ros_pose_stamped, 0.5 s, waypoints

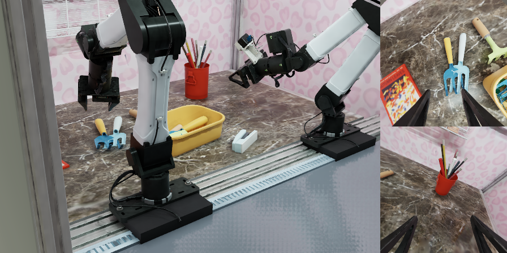R 324 -234 149, 94 12 -33, 23 -93 30, 97. L 342 273 127, 51 -12 -85, -40 -91 -11, 57. Camera -725 739 562, 74 -54 -40, -59 -81 1
right_pose: {position: {x: 0.3245, y: -0.2339, z: 0.1494}, orientation: {x: 0.795, y: 0.184, z: 0.576, w: 0.057}}
right_gripper: {position: 0.0968}
left_pose: {position: {x: 0.3419, y: 0.2732, z: 0.1273}, orientation: {x: 0.939, y: -0.211, z: 0.270, w: 0.004}}
left_gripper: {position: 0.0566}

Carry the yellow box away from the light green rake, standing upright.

right_pose: {position: {x: 0.2897, y: -0.1560, z: 0.1416}, orientation: {x: 0.801, y: 0.387, z: 0.457, w: 0.020}}
right_gripper: {position: 0.0952}
left_pose: {position: {x: 0.3392, y: 0.2836, z: 0.1534}, orientation: {x: 0.939, y: -0.191, z: 0.284, w: 0.025}}
left_gripper: {position: 0.0583}
